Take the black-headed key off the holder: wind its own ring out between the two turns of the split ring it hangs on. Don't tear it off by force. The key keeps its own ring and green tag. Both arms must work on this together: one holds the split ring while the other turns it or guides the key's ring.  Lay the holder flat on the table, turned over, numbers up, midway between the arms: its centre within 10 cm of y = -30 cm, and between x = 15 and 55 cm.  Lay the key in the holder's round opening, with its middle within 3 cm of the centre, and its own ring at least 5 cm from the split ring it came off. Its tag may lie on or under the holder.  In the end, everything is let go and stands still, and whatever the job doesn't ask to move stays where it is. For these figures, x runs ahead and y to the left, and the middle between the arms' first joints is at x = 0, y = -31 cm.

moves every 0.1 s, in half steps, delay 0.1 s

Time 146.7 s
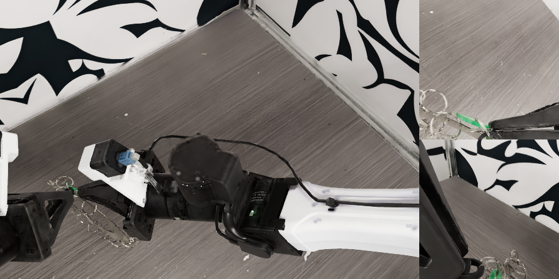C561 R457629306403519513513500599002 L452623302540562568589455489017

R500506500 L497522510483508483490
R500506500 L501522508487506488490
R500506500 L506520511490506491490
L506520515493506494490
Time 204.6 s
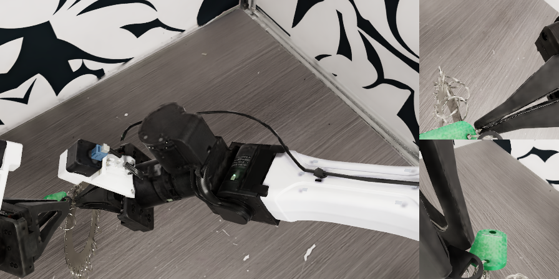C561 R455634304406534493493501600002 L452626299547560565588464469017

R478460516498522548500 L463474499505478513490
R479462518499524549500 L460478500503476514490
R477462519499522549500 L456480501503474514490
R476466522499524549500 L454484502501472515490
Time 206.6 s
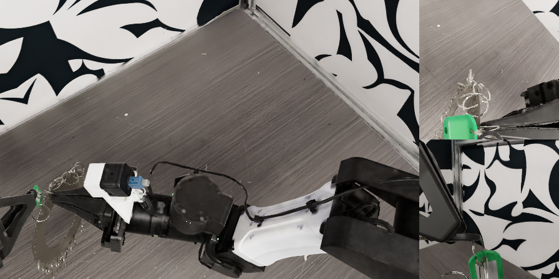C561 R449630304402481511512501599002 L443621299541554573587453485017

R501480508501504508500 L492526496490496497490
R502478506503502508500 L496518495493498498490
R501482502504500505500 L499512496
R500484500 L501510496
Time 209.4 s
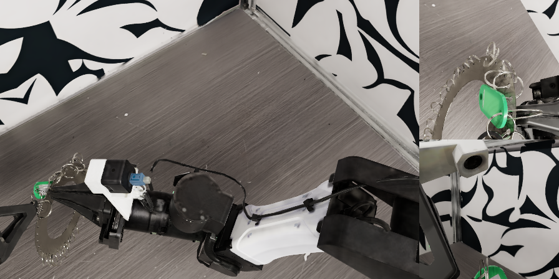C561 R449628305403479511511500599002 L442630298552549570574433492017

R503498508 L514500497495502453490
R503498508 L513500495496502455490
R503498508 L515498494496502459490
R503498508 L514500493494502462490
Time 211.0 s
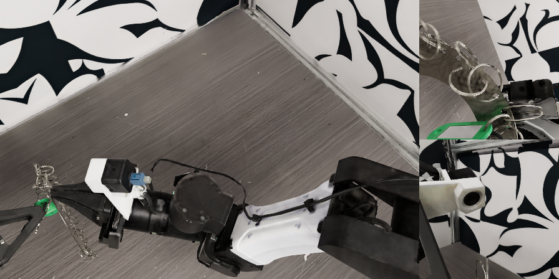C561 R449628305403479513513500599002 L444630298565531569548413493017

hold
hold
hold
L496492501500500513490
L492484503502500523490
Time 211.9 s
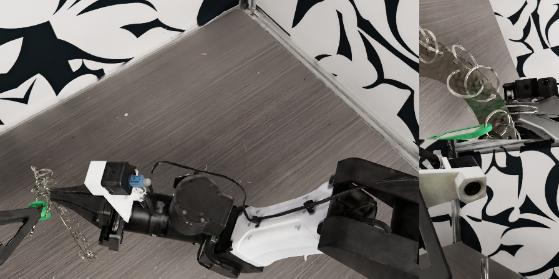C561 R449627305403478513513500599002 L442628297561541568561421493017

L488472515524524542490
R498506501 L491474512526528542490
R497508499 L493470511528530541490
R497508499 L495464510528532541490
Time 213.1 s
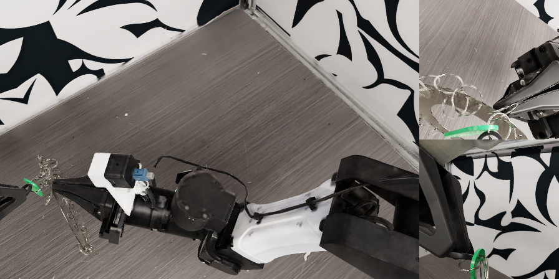C561 R449626307404477515515500599002 L440622302568554550573455449017

R495512487499496496500 L512486491509512514490
R498508494 L510482498510508511490
R499508498 L508486504510506509490
R500506500 L506486504512504509490
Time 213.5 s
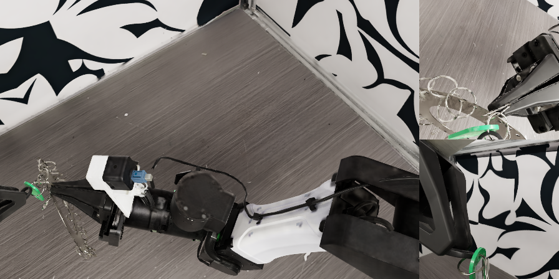C561 R449627306403478513513500599002 L440622300568556548573457447017

R500506500 L507484506512504509490
R500506500 L507486506511502507490
L504480505510502505490
L503478501508500504490
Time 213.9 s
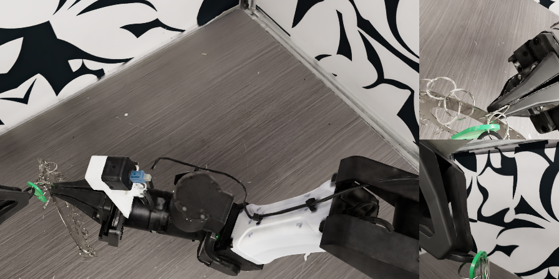C561 R449627306403479514514501599002 L441623301568556548573459445017

L504478501508500504490
R501502496 L503488501
R501504496 L500492500
R501504496 L500492500
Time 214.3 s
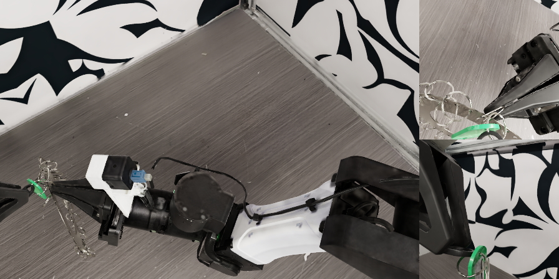C561 R449627307404478515515501599002 L441621301567556549573462444017

R501504496 L500494500
R501504496 L500494500
R501504496 L500494500
R499504496 L500494500
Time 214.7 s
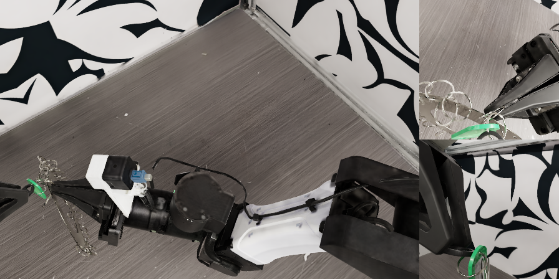C561 R449626307404478515515501599002 L441621301566556549574462444017

R499506496
R499508496
R499506496
R499506498
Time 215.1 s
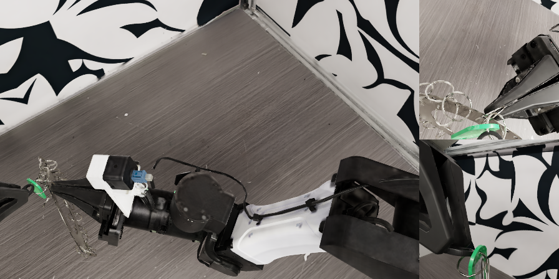C561 R449627306404477515515501599002 L441621301566556549574462444017

R499506496
R499506496
R499506498
R499506498
R499506498
R499504498499494498500 L498496501500494500490
R499504498499490496500 L498494501497488499490
R497504499501486496500 L496492501498482501490
R499502504499486496500 L493492509501478504490
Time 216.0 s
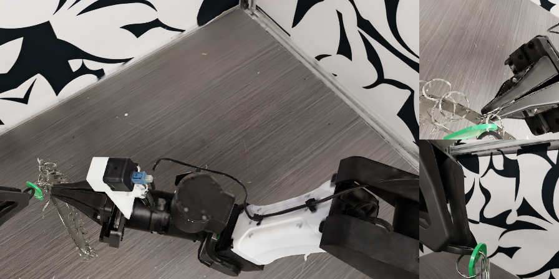C561 R449627305403479510510500600002 L442620299565556551576459449017

R498500507498486494500 L494496513502478506490
R500496511498488494500 L494500517500478506490
R499496515498490494500 L491500522503478508490
R497492516499490492500 L489498521503478508490
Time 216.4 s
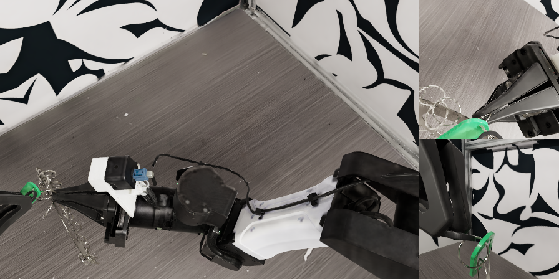C561 R450629304402481503503500600002 L444620298562556555579457456017

R497490514498492494500 L486494520505484509490
R497486516 L482492520505488509490
R500486523 L479496518505492509490
R500488523 L481500513503494509490
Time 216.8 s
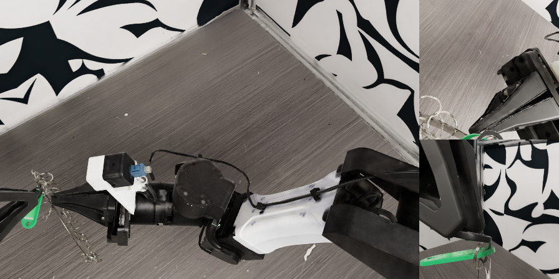C561 R449629303402483497497501600002 L445619299560556557580456459017

R500488523499506498500 L481498513505494509490
R500490523500508500500 L481500513503494509490
R501490519500508500500 L484500510503494509490
R501492515501506502500 L486502507501496508490
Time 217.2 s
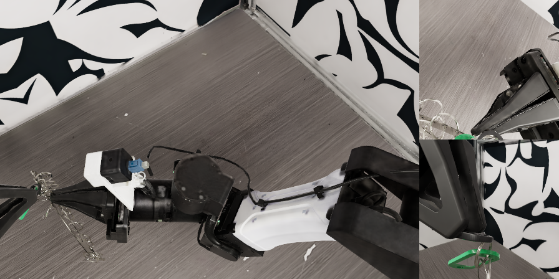C561 R449628304401484497497501600002 L444619300558557559581458460017

R502492512501506502500 L487500505502496506490
R501492508501504504500 L491500503
R500490506 L492498503
R501492504 L494498500
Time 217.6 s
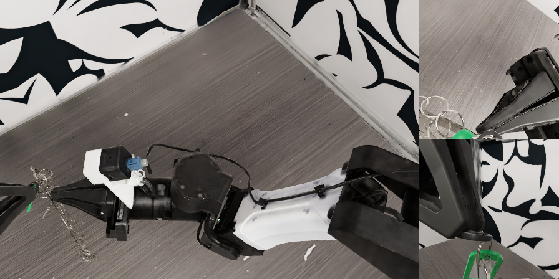C561 R449628305401485499498501600002 L443619301556558560583461460017

R501494504 L497498497
R501494504 L499500496
R501494502 L499500496
R501494502 L499500496
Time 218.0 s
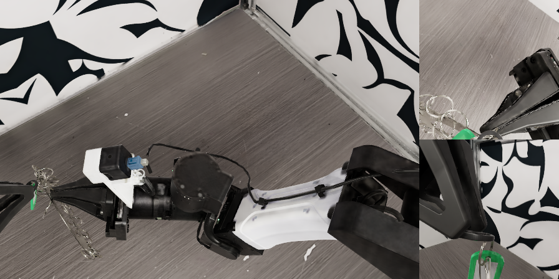C561 R449628305401484499499501600002 L443619301555557560583461460017

R501494502 L499500496
R501496502 L499500496
L499502496
hold
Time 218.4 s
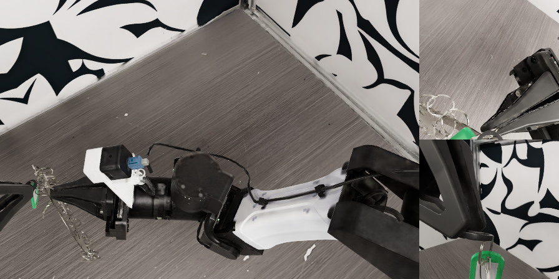C561 R449627305401483499499501600002 L443619301555557561583462460017

L501502497
L503504497
L503504497
L503504497
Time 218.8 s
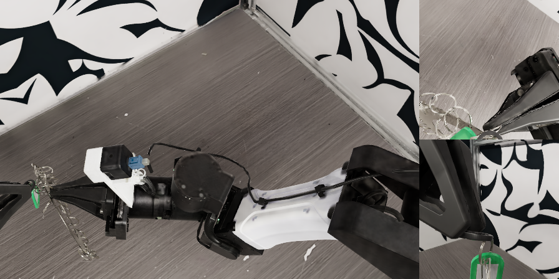C561 R449627305401483499499501600002 L443619301555557561583462460017

L503504497
L503504497
L503504497
L503504497
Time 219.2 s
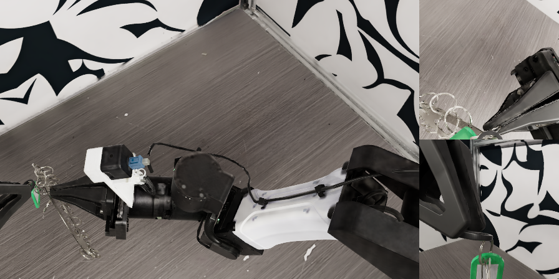C561 R449627305401483499499501600002 L443618301555557561583462460017

L504504499
L504504499
L504504499
L504504499
R500502500499502498514 L506504498497502499504
R500502500500502500512 L508504499
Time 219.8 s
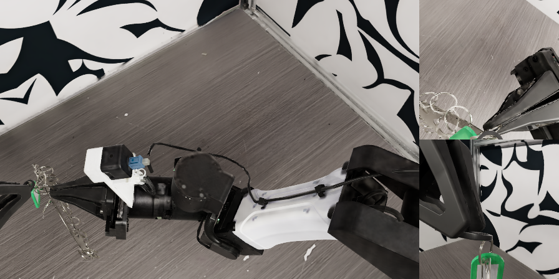C561 R449627305401483498498501600010 L443618301555557561583462460017

R501502502498502490506 L513502500
R501502502499500481500 L517502500
R503500501499500473500 L520500503
R504488501500500472500 L525500504
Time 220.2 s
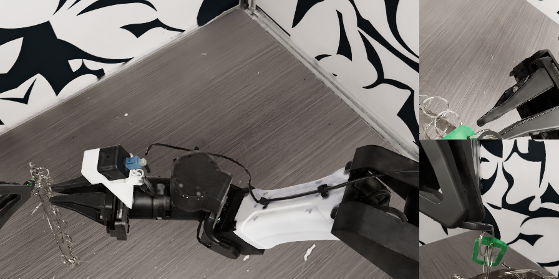C561 R449629305401490498498502600013 L443619301555557561583461461017

R504488501503498467500 L522500503500500500500
R504500501503496461500 L522502503501498502500
R506512500501494455500 L518502504
R510520498499492451500 L515502507503496503500
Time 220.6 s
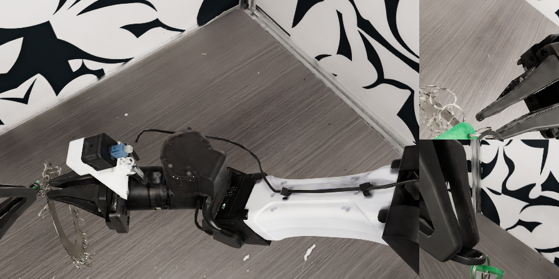C561 R449625306400504497497500600013 L445619300555557561583459462017

R513524495500490449500 L514502508503496503500
R515524494500490449500 L513506506503496503500
R517522494500490449500 L514504508504496505500
R520520491500490449500 L516504509504496505500
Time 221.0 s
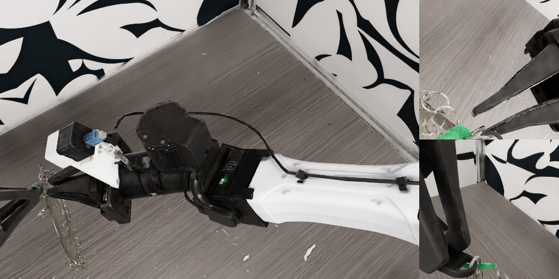C561 R448626306403525494494500600013 L445620300554557563584460465017

R522520490503490450500 L516502509506496504500
R524522489503488450500 L516504509505496502500
R524528489502488448500 L516504509
R522542490501488444500 L515504512503496503500
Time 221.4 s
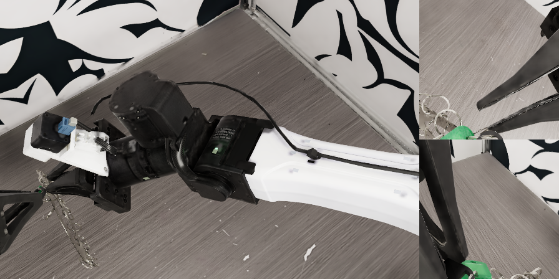C561 R449621306410542491489498599013 L446621299552556564585460466017

R520556491498492454500 L513502512
R523566487495494463500 L510500509504498505500
R523564487494498472500 L506496511504500505500
R515546488497498480500 L506496511504500505500
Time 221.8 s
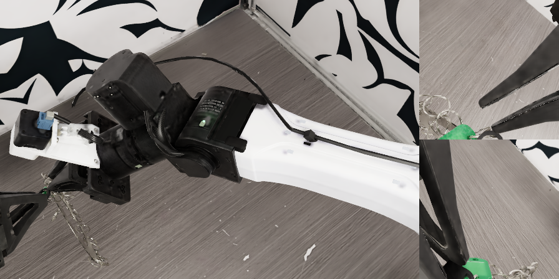C561 R451624306417554489486499599013 L447622300551556565586460467017

R510538492496498484500 L507496508
R505532492498498488500 L505496507
R504524494497498491500 L501498504
R501512496
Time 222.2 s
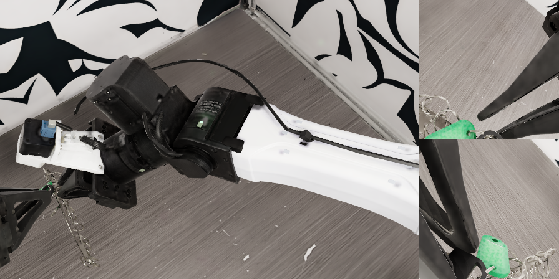C561 R452628306420559488486501599013 L448621301550556566586462467017

hold
R497496499
R498494501
R498494501
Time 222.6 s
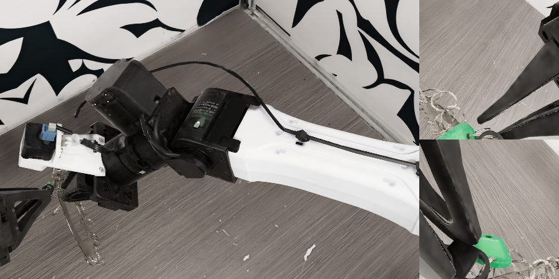C561 R452629306421560487486502599013 L448621301550556566586462467017

R498496501
R498496501
hold
hold
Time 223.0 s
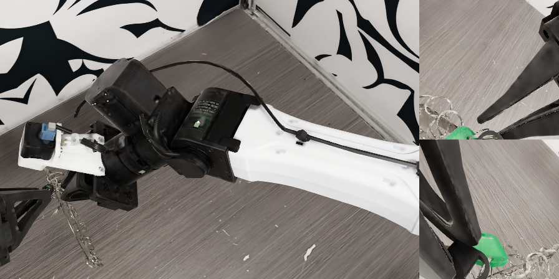C561 R452629306421560487486502599013 L448621301550556566586462467017

hold
hold
hold
hold
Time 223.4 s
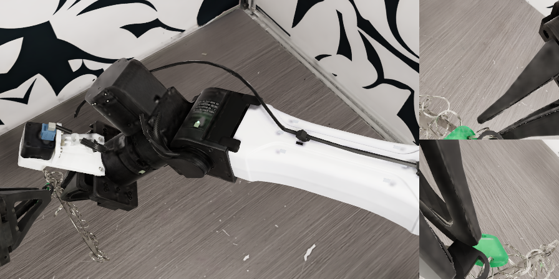C561 R452629306421560487486502599013 L448621301550556566586462467017

hold
hold
hold
hold
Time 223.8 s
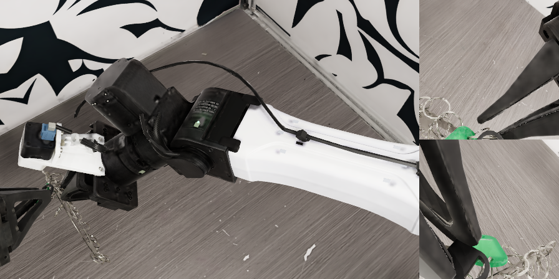C561 R452629306421560487486502599013 L448621301550556566586462467017

hold
hold
hold
hold
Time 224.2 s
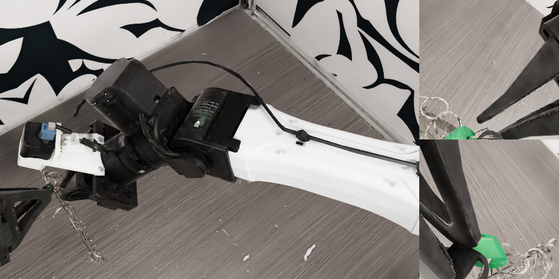C561 R452628306421559488486502599013 L448621301550556566586462467017

hold
hold
hold
hold
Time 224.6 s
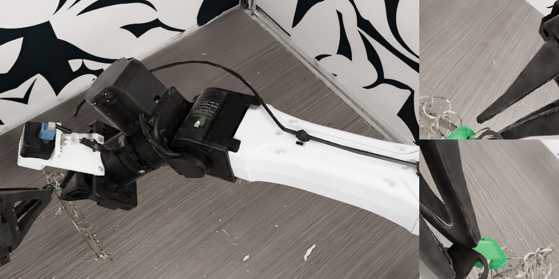C561 R452628306421559488486502599013 L448621301550556566586462467017

hold
hold
hold
hold
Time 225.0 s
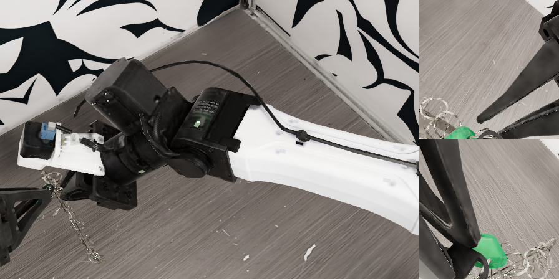C561 R452628306421559488486502599013 L448621301550556566586462467017

hold
hold
hold
hold
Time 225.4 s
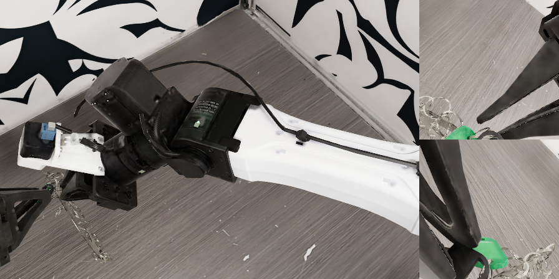C561 R452628306421559487486502599013 L448621301550556566586462467017

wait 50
R500500500500500500495
R500500500500500500495
R500500500500500500495
R500500500502500499495
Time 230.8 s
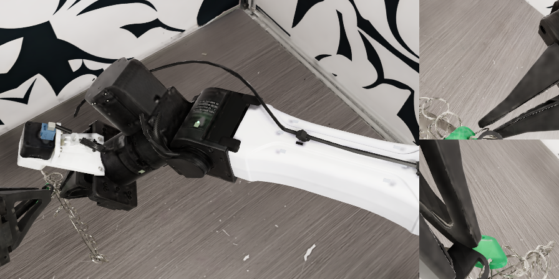C561 R452628306421559487486502599003 L448621301550556566586462467017

hold
hold
hold
hold
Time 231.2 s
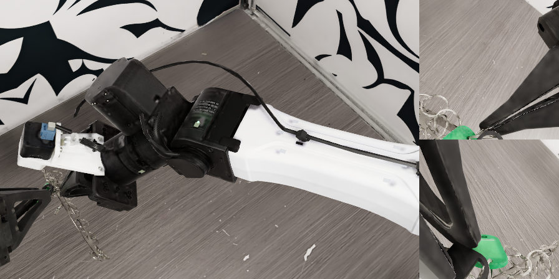C561 R452628306421559487486502599002 L448621301550556566586462467017

R500500500500502500507
hold
hold
hold
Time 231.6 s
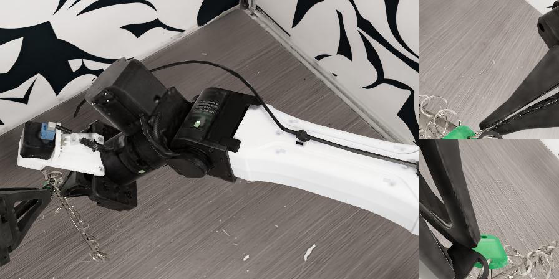C561 R452628306421559487486502599003 L448621301550556566586462467017

hold
R500500500500504511500 L499500498501500502500
R498500501497508522500 L498500494500498506500
R499500498496512531500 L497500492501496508500
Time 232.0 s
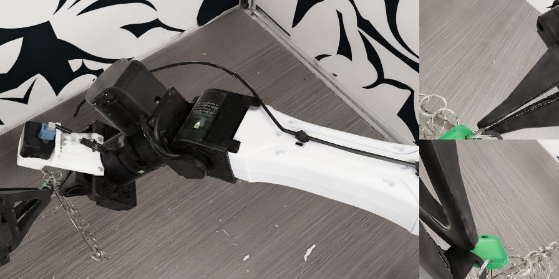C561 R452629306418556489486500599003 L447622301549557566587462467017

R499494498494514536500 L498498490502496510500
R497490499493516539500 L493496488502494512500
R496488501494516541500 L491496488505492513500
R496488506495518540500 L490498491503490509500
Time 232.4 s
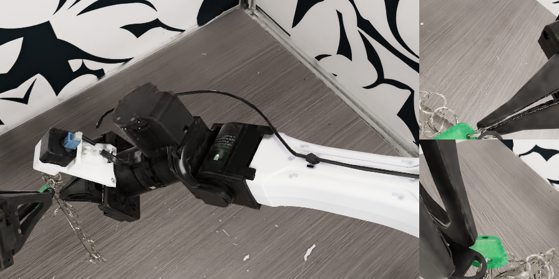C561 R451630304408538492492500600003 L448622299546560566589466469017

R496486508495518540500 L487498494503488508500
R498482511495520540500 L485494501504484505500
R498480513496520542500 L484494502503482503500
R498480513499520543500 L482496504503482501500
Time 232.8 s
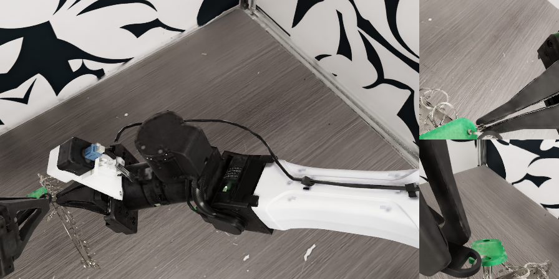C561 R450629304402521498498500600003 L447621298542560568591467473017

R498482513499520543500 L481498505501480502500
R497488514499520543500 L478506504498480501500
R497492514499520543500 L478512504496480501500
R498490513499520543500 L478512504496480501500
